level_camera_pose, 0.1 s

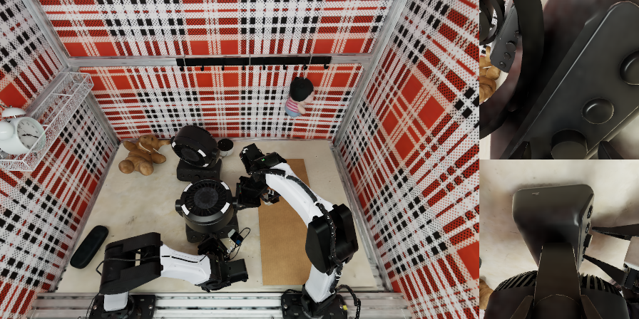R -12 729 399, -45 89 -4, 8 0 -100, 35. L -108 856 325, -15 43 89, 57 78 -28, 48. Camera 902, -1 77 63, 100 1 0
R497682350455589496508500400035 L473714331485543589557578472048

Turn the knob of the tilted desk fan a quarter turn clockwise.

R497682350455589496508500400000 L473714331485543589556577471048
